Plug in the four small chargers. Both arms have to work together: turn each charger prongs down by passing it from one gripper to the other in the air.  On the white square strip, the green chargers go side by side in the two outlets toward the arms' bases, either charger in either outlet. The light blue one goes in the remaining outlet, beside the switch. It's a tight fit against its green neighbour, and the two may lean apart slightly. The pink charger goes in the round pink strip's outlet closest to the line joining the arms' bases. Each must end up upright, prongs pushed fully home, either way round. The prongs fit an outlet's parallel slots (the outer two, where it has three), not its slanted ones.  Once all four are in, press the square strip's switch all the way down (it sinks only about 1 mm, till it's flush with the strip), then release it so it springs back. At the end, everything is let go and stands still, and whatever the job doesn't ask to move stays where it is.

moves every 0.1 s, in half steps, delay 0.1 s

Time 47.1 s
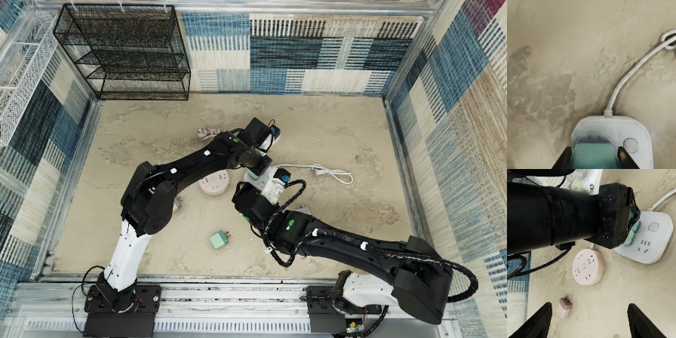C561 R500694343473556578573565478066 L512720379534588533571499429046

L488498486493500506500
R511504494496496500500 L484486482492500510500
R524508490493492501500 L482476480489500511500
R548506489493490501500 L489452485495500507500
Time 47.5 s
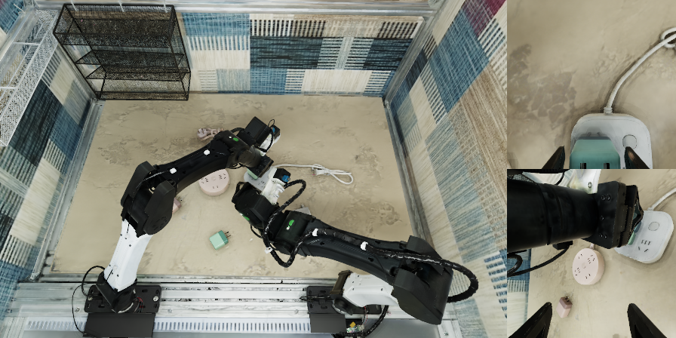C561 R500694343472557577572565478066 L512719378533589532571499429052

R574506489494492500500 L494438493498500504500
R580506490496490498500 L478452465494504508500
R571508490496488498500 L461468436490506513500
R550514488495486496500 L455486425487506516500
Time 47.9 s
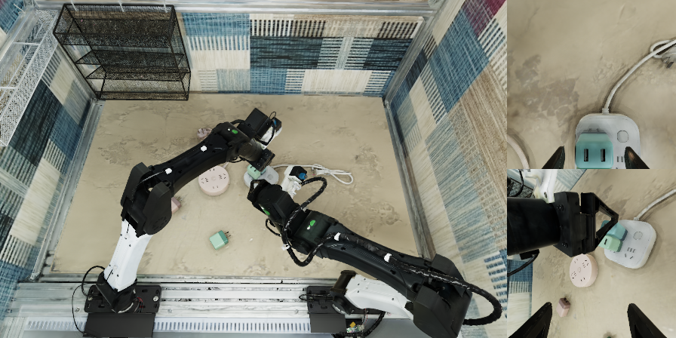C561 R511692344470557577570568477066 L512712378533589532571499429052

R539508495499488497500 L451488410486510518500
R536502502503488499500 L453486409489512517500
R541496511507490503500 L446494400488512519500
R530496506507492503500 L454492418491510516500
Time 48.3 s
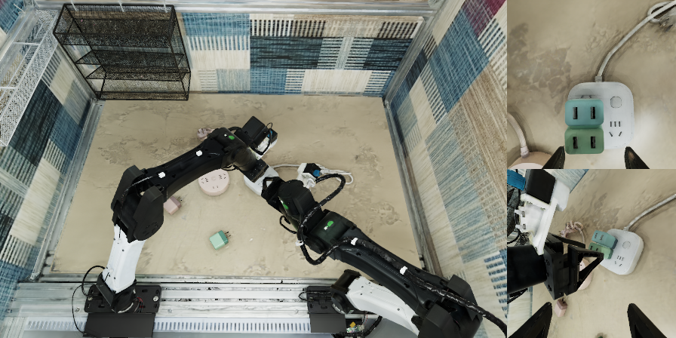C561 R519691345468556576569569478066 L506714368527593524568499427052

R523496518509494499500 L454494418491510516500
R519498532510496498500 L450496417489510515500
R528500546510502496500 L442502405488512519500
R521502539510500496500 L451498419489510515500
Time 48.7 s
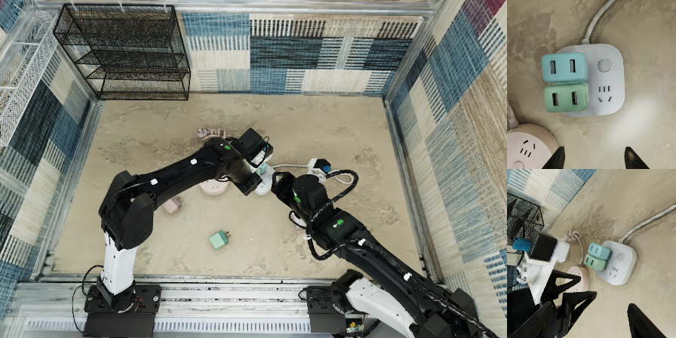C561 R525691350469555578569569478066 L500716357522596518565499424052

R498512532506496496500 L454498418489510515500
R480520528502494496500 L451500415489510517500
R475530533496494494500 L441506402486512518500
R480516526500496496500 L450500421489510515500
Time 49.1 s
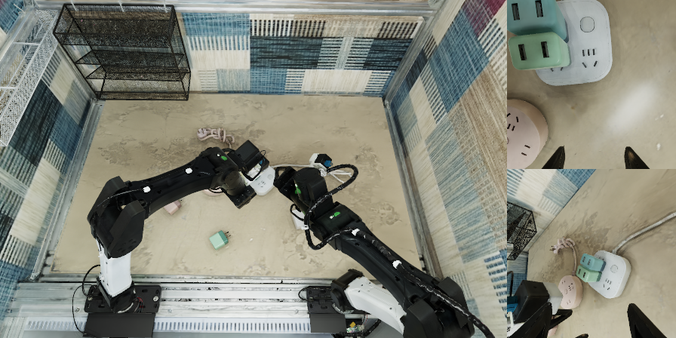C561 R526695354473557577571566476066 L495717346517598512562499422052

R485490520506496500500 L450500421489510515522
R490474513511496505500 L449504418489510517521
R492472510511496505500 L441508406486510518511
R492476508509496504500 L449506420489508517500
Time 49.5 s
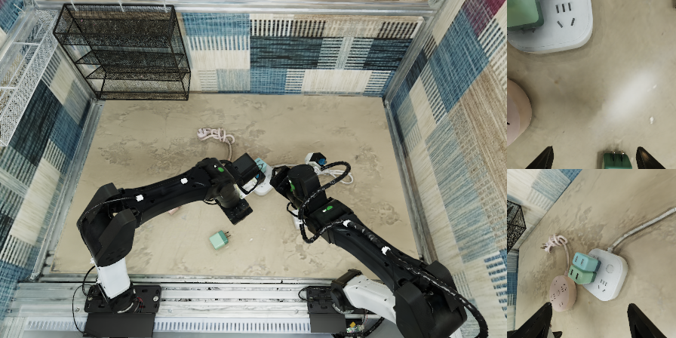C561 R525699356474560575573564475066 L490719336512599508558499419073

R492478508507496503500 L451502430489506515500
R495480507507498503500 L454500440490504513500
R498486506506498502500 L454502440489504515500
R499492502 L455502442489504515500
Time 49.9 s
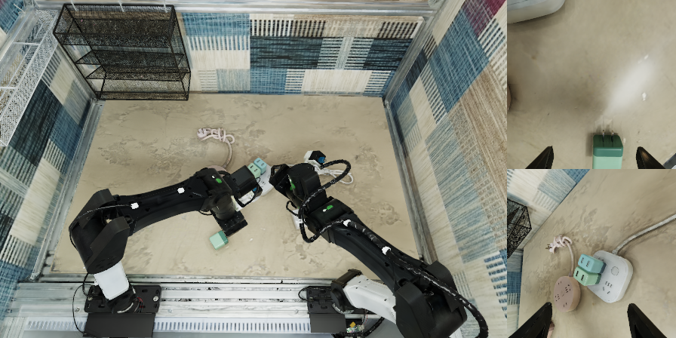C561 R524697357472558577572565477066 L486721328508600504555499416073

R500496500 L459500448492502514500
L460500451493502512500
L460498455493500512500
L461498458493500512500
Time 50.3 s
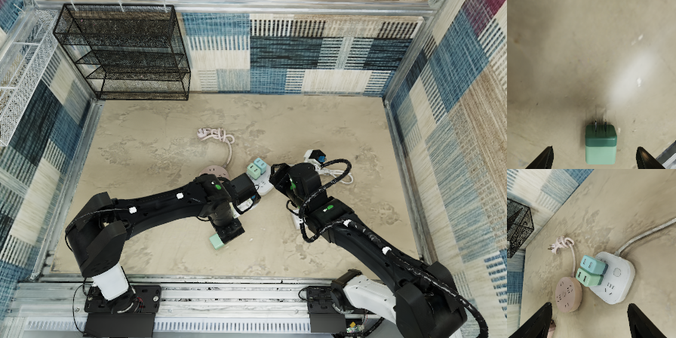C561 R524696358471557577572566478066 L484722324505600502553499415073

L462498461493500512500
L461500458493500512500
L463498463493500512500
L465496468494500510500
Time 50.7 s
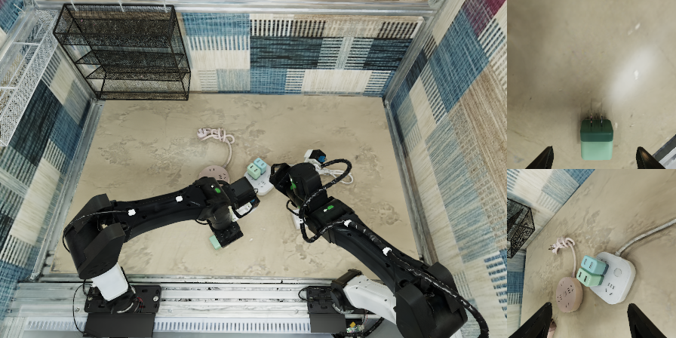C561 R524696358471557577572566478066 L483722321504600501553498415073

L468494474494500508500
L468494474494500508500
L468494474494500508500
L469494474494500508500
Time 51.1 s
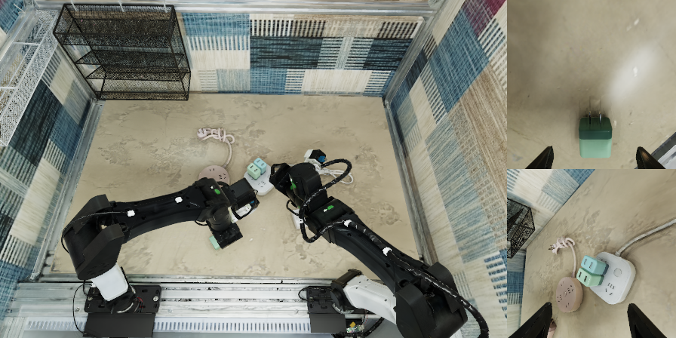C561 R524696358471557577572566478066 L482722321504600500553498415073

L474496479494500508500
L483498484497500507500
L491502490
L495502496
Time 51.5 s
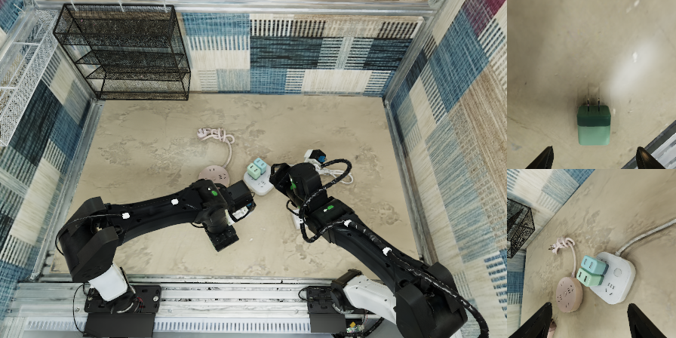C561 R524696358471557577572566478066 L480722318501600499552498415073

hold
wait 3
L515514515505498493500
L532528526507496488500
L531546526506496490500
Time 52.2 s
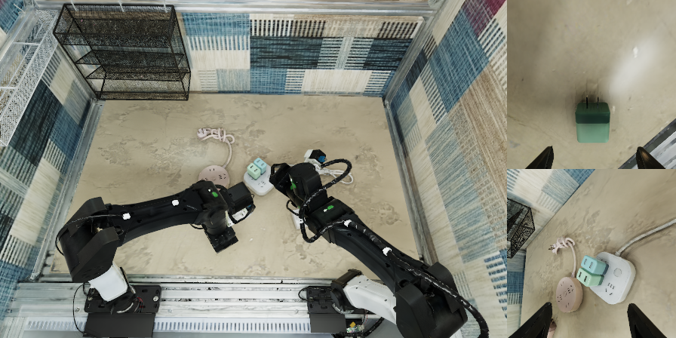C561 R524696358471557577572566478066 L479722318500600499553499415073

L527560524506496492500
L507572509499498502500
L492574499495498507500
L495552502496498505500
